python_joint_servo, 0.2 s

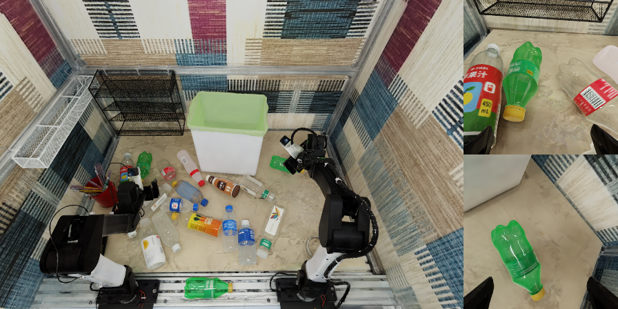R joints -5 99 72 -16 -12 -49, 481 -320 145, 71 13 -69, 56 -70 45, 93. L joints 1 89 24 40 -4 -4, 392 321 76, 89 8 -44, 10 -99 2, 93. Camera -107 -49 914, 61 -1 -79, -1 -100 0
right.servo_j([-0.093, 1.726, 1.248, -0.282, -0.205, -0.864])
right.gripper.move(0.093)
left.servo_j([0.017, 1.556, 0.420, 0.694, -0.061, -0.065])
left.gripper.move(0.093)

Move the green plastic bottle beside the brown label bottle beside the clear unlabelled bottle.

right.servo_j([-0.084, 1.957, 1.695, -0.831, -0.185, -1.108])
